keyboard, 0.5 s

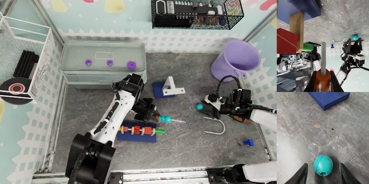R 415 717 233, -66 69 30, 43 1 90, 54. L 122 603 142, 76 58 -28, 40 -8 91, 18. Camera 750, 6 91 40, 100 -7 0

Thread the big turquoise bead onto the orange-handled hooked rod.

R> a5 f5 w2 l1 L> x18
